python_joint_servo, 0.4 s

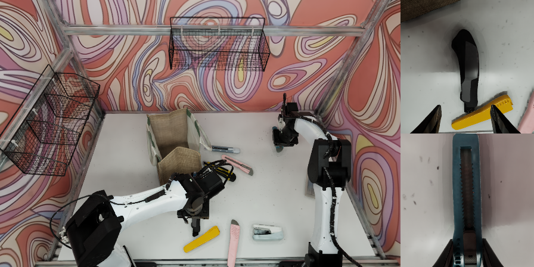R joints 0 136 111 -52 1 3, 517 -311 30, 25 -1 -97, -6 -100 0, 34. L joints -54 90 60 -54 -8 -51, 184 80 81, 17 -1 -99, -5 -100 0, 58. Camera -117 60 888, 63 0 -77, 0 -100 0
right.servo_j([-0.005, 2.367, 1.944, -0.900, 0.016, 0.047])
right.gripper.move(0.034)
left.servo_j([-0.951, 1.570, 1.053, -0.939, -0.137, -0.899])
left.gripper.move(0.058)

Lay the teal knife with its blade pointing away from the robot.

right.servo_j([-0.016, 2.386, 1.936, -0.833, 0.020, 0.047])
right.gripper.move(0.000)
left.servo_j([-0.954, 1.577, 1.051, -0.947, -0.136, -0.903])
